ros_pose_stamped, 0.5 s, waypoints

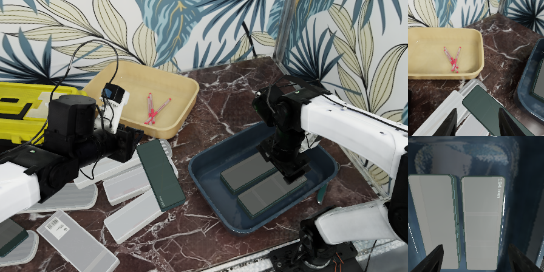R 189 -294 92, 6 -12 -99, -97 -25 -3, 76. L 325 38 199, 62 -56 -55, -65 -76 5, 49. Camera -134 10 704, 61 -20 -77, -30 -95 1
right_pose: {position: {x: 0.1889, y: -0.2936, z: 0.0923}, orientation: {x: 0.790, y: -0.610, z: 0.058, w: 0.028}}
right_gripper: {position: 0.0765}
left_pose: {position: {x: 0.3255, y: 0.0378, z: 0.1986}, orientation: {x: 0.829, y: -0.293, z: 0.440, w: 0.184}}
left_gripper: {position: 0.0493}

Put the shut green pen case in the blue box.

right_pose: {position: {x: 0.1798, y: -0.2962, z: 0.1720}, orientation: {x: 0.789, y: -0.611, z: 0.053, w: 0.037}}
right_gripper: {position: 0.0759}
left_pose: {position: {x: 0.3253, y: 0.0378, z: 0.1984}, orientation: {x: 0.829, y: -0.293, z: 0.440, w: 0.183}}
left_gripper: {position: 0.0485}
